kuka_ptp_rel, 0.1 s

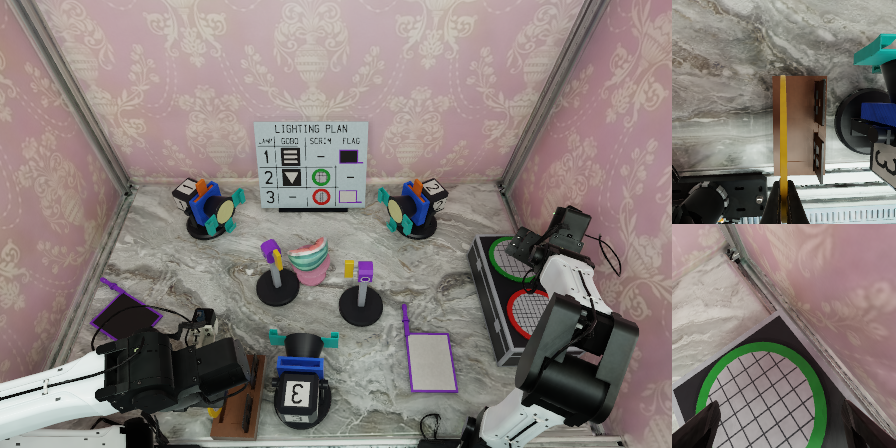R joints -28 93 62 -15 -1 11, 391 -506 138, 61 -31 -73, -57 -81 -12, 87. L joints -70 59 56 -79 -19 -67, 104 170 164, 34 -1 -94, -4 -100 0, 4. Camera -127 -39 879, 63 -1 -77, -1 -100 1

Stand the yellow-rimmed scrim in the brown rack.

R: GRIP(87.1)
L: PTP_REL {A1 -0.23, A2 -0.05, A3 -0.34, A4 0.15, A5 -0.04, A6 -0.20}
L: GRIP(0.0)
